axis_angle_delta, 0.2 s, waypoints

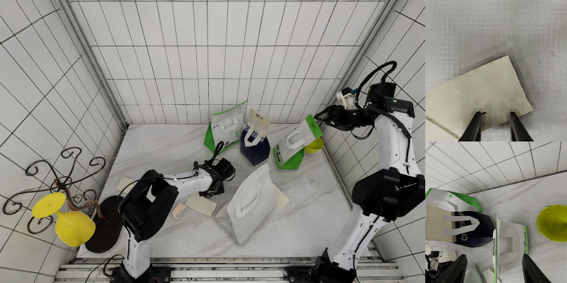R 494 -383 290, 62 42 -67, 6 -87 -49, 62. L 328 67 16, 32 3 -95, 13 -99 1, 28. Camera -50 59 803, 64 0 -77, 0 -100 0

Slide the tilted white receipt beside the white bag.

right position: 0.0 0.0 0.0; rotation: 0.58 -0.24 -0.78 0.2; gripper: 6.2
left position: -3.7 -0.2 -0.7; rotation: 0.25 0.68 0.69 4.4; gripper: 2.7
